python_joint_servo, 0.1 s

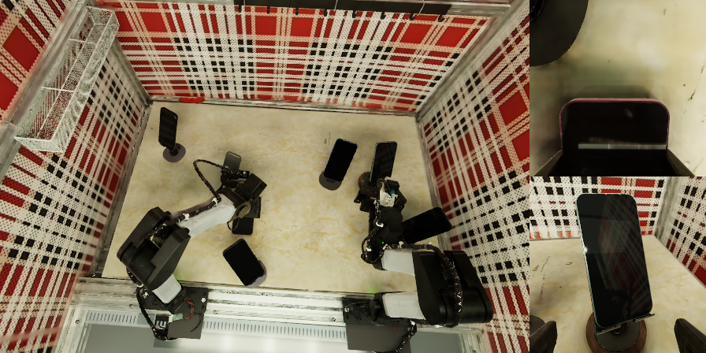R joints 5 90 14 65 17 0, 370 -320 110, 96 -21 -20, -20 -98 6, 94. L joints -36 102 56 -29 -10 -34, 304 120 15, 31 -2 -95, -2 -100 2, 71. Camera 5 40 915, 42 2 -91, 6 -100 1
right.servo_j([0.092, 1.579, 0.239, 1.128, 0.298, 0.001])
right.gripper.move(0.094)
left.servo_j([-0.630, 1.773, 0.985, -0.509, -0.179, -0.595])
left.gripper.move(0.071)

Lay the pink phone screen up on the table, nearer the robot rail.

left.servo_j([-0.628, 1.789, 1.012, -0.536, -0.189, -0.605])
left.gripper.move(0.046)
